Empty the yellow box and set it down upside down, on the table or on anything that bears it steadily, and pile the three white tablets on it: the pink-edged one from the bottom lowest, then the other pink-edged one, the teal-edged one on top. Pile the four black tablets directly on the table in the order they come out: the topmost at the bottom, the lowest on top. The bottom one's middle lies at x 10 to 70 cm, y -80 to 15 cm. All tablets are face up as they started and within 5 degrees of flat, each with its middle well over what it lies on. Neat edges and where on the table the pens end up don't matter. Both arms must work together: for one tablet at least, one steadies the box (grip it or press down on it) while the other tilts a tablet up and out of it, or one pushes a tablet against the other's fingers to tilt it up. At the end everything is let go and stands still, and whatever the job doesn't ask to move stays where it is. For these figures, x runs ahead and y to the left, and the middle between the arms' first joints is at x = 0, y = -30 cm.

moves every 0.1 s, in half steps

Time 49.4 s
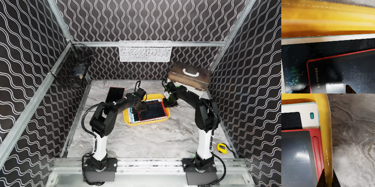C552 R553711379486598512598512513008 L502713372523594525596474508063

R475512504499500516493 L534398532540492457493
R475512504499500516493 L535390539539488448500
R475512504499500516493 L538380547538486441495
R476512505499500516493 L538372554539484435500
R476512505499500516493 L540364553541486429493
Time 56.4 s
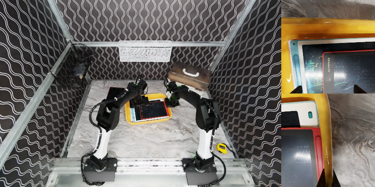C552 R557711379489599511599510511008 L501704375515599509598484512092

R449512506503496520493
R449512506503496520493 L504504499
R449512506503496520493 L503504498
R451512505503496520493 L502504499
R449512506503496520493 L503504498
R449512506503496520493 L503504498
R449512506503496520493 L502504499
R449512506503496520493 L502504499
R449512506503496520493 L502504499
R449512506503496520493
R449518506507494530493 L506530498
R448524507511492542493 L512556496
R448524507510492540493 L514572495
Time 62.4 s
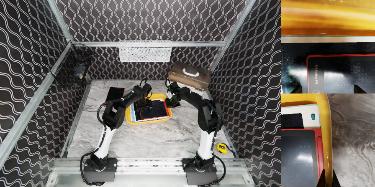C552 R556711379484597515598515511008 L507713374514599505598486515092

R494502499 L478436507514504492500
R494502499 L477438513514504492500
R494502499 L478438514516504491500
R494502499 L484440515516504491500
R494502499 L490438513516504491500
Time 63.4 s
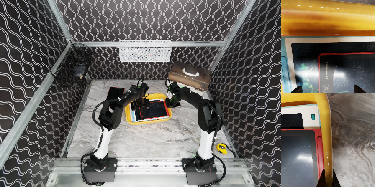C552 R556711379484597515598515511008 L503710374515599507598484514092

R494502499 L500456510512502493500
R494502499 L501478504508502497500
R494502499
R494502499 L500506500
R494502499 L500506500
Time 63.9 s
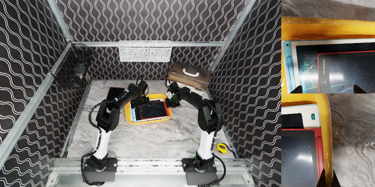C552 R556711379484597515598515511008 L503705376518598512597481512093

R494502499 L500506500
R494502499 L500506500
R494502499 L500506500
R494502499 L500506500
R494502499 L500506500
R494502499 L500506500
R494502499 L500506500
R494508499499496508493 L499530496494500502500
R493514500498494514493 L498554491490498503500
R493512500500492513493 L498566491490498503500
R489512498498492511493 L497570492492498503500
R489512498498492511493 L500554497
R489512498498492511493 L504540502
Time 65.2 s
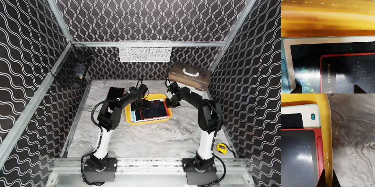C552 R556711379484597515598515511008 L502713374516598508598483513093

R489512498498492511493 L507530502
R489512498500492513493 L510528503
R489512498498492511493 L520524503
R489512498498492511493 L529520505
R486512498498492511493 L534520509
R483512498498492511493 L540518510
R483512498498492511493 L539518505
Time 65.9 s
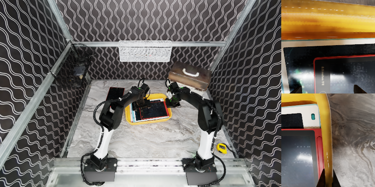C552 R556711379484597515598515511008 L505713376515598510598483513093

R482512496498492511493 L534518502
R480512497498492511493 L530518500
R479512496498492511493 L529518498
R478512497498492511493 L529518498
R480512497498494511493 L528518497
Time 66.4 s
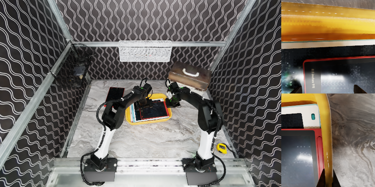C552 R556711379484597515598515511008 L509713377515598510598483513093

R482512499498494511493 L522518496
R482512499498494511493 L516518495494498499500
R482512499498494511493 L514518495494498499500
R482512499498494511493 L514518495
R482512499498494511493 L514518495
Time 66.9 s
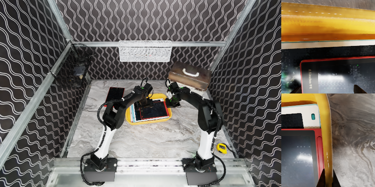C552 R556711379484597515598515511008 L510713377515598510598484513093

R482512499498494511493 L514518495
R482512499498494511493 L512518493
R482512499498494511493 L512518493
R482512499498494511493 L510516493
R482512499498494511493 L510516493
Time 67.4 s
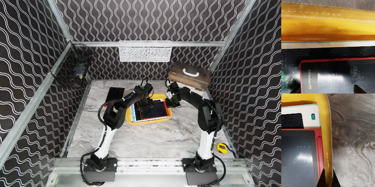C552 R556711379484597515598515511008 L510713377515598510598484514093

R482512499498494511493 L510516493
R482512499498494511493 L510516493
R482512499498494511493 L510516493
R482512499498494511493 L510516493
R482512499498494511493 L510516493
R482512499498494511493 L510516493
R482512499498494511493 L510516493
R482512499498494511493 L517494492511516492490
R482512499498494511493 L525470493525530483490
R482512499498494511493 L522464493534530482487
R482512499498494511493 L523458497540526483493
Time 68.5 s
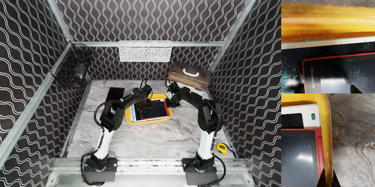C552 R556711379484597515598515511008 L509713376517597517598482506079

R482512499498494511493 L523452500540520483489
R482512499498494511493 L524446502542516483492
R482512499500494513493 L524438505544510479491
R482512499500494513493 L528430507546504475494
R482512499500494513493 L529424508545498471491
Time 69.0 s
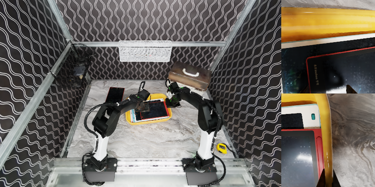C552 R556711379484597515598514511008 L507713374521592534598478500065

R482512499500494513493 L530418510546496468494
R482512499500494513493 L532410516537488457494
R482512499500494513493 L534402522529482445500
R480512497500494513493 L536394531526478438495
R479512499500494513493 L537386535525478433500
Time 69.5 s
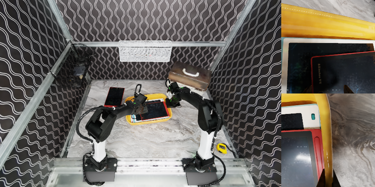C552 R557711379484598515598514512008 L506711373528585545593465509056

R482512499500494513493 L539384531521486429495
R482512499500496513493 L539384525518496428500
R480512500498496514493 L532392519516500432495
R479512499500496513493 L525400513514502439500
R479512499500496513493 L527408509517504452500
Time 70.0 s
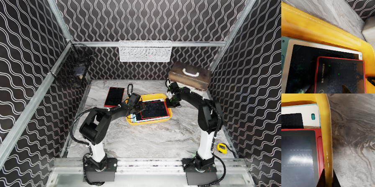C552 R557711379484598515598514512008 L504707375544576549579442519051

R480512500498496514493 L530412510518508464500
R480512500498496514493 L530414510519508473500
R479512499500496513493 L532414509519510476500
R479512499500496513493 L532416509519510476500
R480512500498496514493 L532416509520510477500
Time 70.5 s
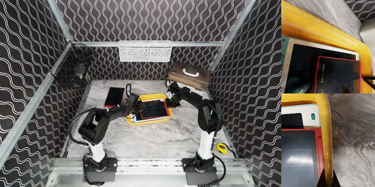C552 R557711379484598515598514512008 L504706375547574549576438520051

R479512499498496514493 L532420509520510477500
R479512499498496514493 L530432510518508481500
R477512500500496513493 L526454511514506485500
R476512498498496514493 L510484510508502494500
R476512498498496514493 L477514513499490508500
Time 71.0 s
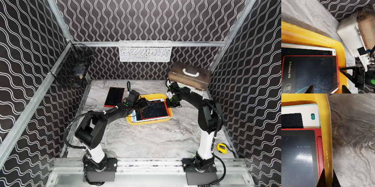C552 R557711379484598515598514512008 L514693375563559550566425505050

R476512498498496514493 L466526511495486514500
R476512498498496514493 L466528511494486515500
R476512498498496514493 L470528507494488515500
R476512498498496514493 L478524504494492512500
R476512498498496514493 L487518502496496508500
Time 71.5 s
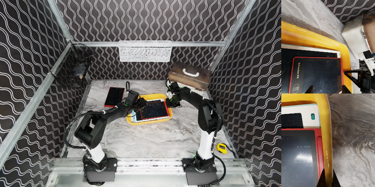C552 R557711379484598515598514512008 L510695376557563552569429510050

R476512498498496514493 L494510502
R476512498498496514493 L498506501
R476512498498496514493 L501504502
R476512498498496514493 L503504500
R476512498498496514493 L503504500
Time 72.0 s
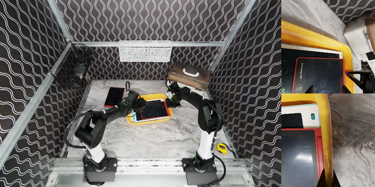C552 R557711379484598515598514512008 L509696376556565552570430511050

R476512498498496514493
R476512498498496514493
R476512498498496514493
R476512498498496514493
R482512499498496514493 L495514496486508515514
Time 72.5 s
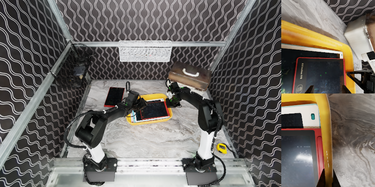C552 R557711379484598515598514512008 L509696376555565552571431511053

R489512498498496514493 L488528494471516532514
R487512500498496514493 L482544489457522545523
R483512498498494514493 L472560473445526554515
R483512498498494514493 L462578453436528558522
R483512498498494514493 L455584441432528562515
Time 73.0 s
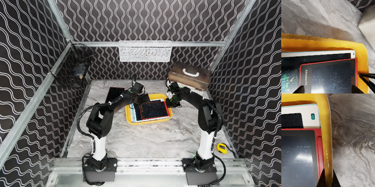C552 R557711379484598515598514512008 L509701381542585531587453513088

R482512496498494514493 L456582438446520548508
R483512498498494514493 L460576440461512532500
R483512498498494514493 L465566444476506521500
R482512496498494514493 L475556461484502512500
R483512498498494514493 L483550470489502508500
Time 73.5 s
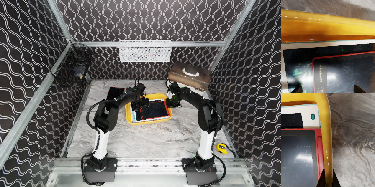C552 R557711379484598515598514512008 L506710376531594513594468513092

R483512498498494514493 L489546478490500507500
R482512496498494514493 L494534485494500505500
R482512496498494514493 L496528485494500505500
R483512498498494514493 L506524485492500506500
R482512496498494514493 L515520486492500506500
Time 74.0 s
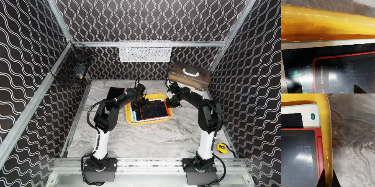C552 R557711379484598515598514512008 L506711376531594513594468513092

R479512496498494514493 L524520489492498506500
R476512495498494514493 L530518487492498506500
R475512497498494514493 L535518483492498506500
R472512496498494514493 L535518483492496506500
R475512497498494514493 L521518484490496507500
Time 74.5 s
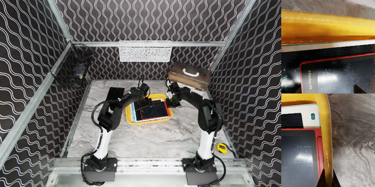C552 R557711379484598515598514512008 L511712377528595514595470511092

R476512498498496514493 L515516484490496503500
R476512498498496514493 L515514484492496499500
R476512498498496514493 L515514484493498498500
R476512498498496514493 L515514484493498498500
R478512497498496514493 L515514484493498498500
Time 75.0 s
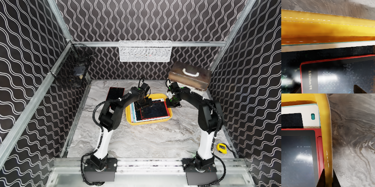C552 R557711379484598515598514512008 L511712377527595513595472513092

R476512498498496514493 L515514484493498498500
R476512498498496514493 L515514484493500498500
R476512498498496514493 L514514482493500498500
R476512498498496514493 L514512482493502498500
R476512498498496514493 L512512483493502498500
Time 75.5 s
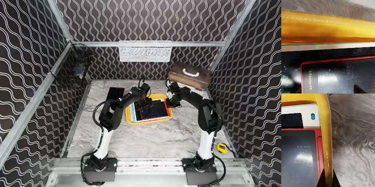C552 R557711379484598515598514512008 L511712378526596514595472515092

R476512498498496514493 L512512483493504498500
R476512498498496514493 L512512483493504498500
R476512498498496514493 L512512483493504498500
R476512498498496514493 L512512483493504498500
R476512498498496514493 L512512483493504498500
R476512498498496514493 L512512483492504496500
R476512498498496514493 L512512483492504496500
R476512498498496514493 L520506490492506496500
R476512498498496514493 L528500497489508496500
R476512498498496514493 L527488492489510496500
R478512497498496514493 L528476487492512493500
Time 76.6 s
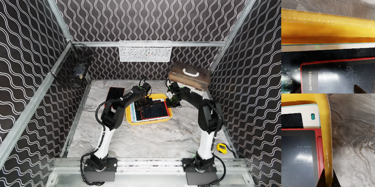C552 R557711379484598515598514512008 L511712378523597510596476516093

R476512498498496514493 L527466482497516490500
R476512498498496514493 L527460477499520488500
R476512498498496514493 L526452478502524489495
R475512497498496514493 L523446480506526488495
R475512497498496514493 L524446485506522485500
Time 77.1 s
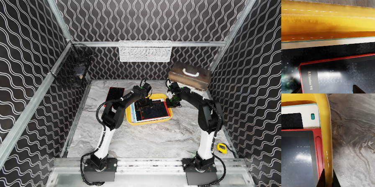C552 R557711379485598515598514512008 L511713375521598507597479511089

R475512497498496514493 L526446491508518484500
R476512498498496514493 L527446492508514484500
R476512498498496514493 L525446493507514482500
R473512498498496514493 L525446493507512482500
R473512498498496514493 L527446492507512482500
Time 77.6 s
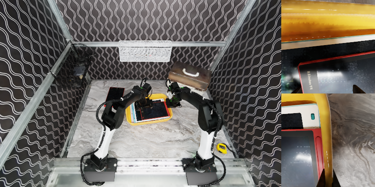C552 R557711379485598515598514512008 L511712375521598506597479508089

R474512499499496516493 L525446493505510484500
R473512498499496516493 L525450496506508485500
R473512498499498516493 L523464497505506486500
R472512499499498516493 L518482501503504490500
R470512500499498516493 L516498501501502494500
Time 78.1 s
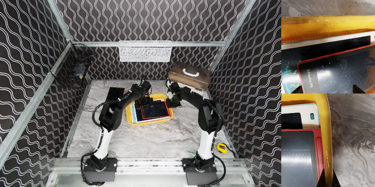C552 R558711378486598515598513513008 L512705375526596509596474504089

R470512500499498516493 L514504499
R470512500499500516493 L513506500
R470512500499500516493 L513506500
R470512500499500516493 L513506500
R470512500500500517493 L513504500
R468512501500498517493 L513506500
R468512501500500517493 L513504500
R468512501500500517493 L513506500
R468512501500500517493 L513506500
R468512501500500517493 L511506502
R468512501500500517493 L515500514519502496495
R468512501500500517493 L517494525540502497495
R468512501500500517493 L517490525553504497492
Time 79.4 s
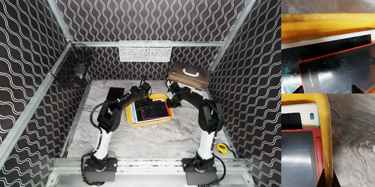C552 R559711378486598514598512514008 L512706373527596513596473501085

R466512501500500517493 L519480531562502498494
R466512501500500517493 L519474541566496495491
R466512501500500517493 L519470548570488490493
R464512502499500518493 L517472545568484486491
R464512502499500518493 L516472541566480485494
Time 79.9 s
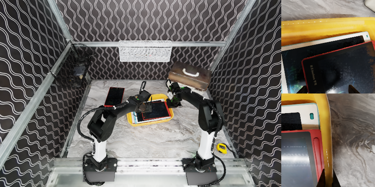C552 R559711378487598514598511514008 L510706370526588540596475493073

R464510502499500518493 L514468542549474478491
R464512502499500518493 L514464542535470473493
R464512502499500518493 L516456548525468466491
R464512502500500520493 L517454545521468464494
R462512503500502520493 L516452541513472458493
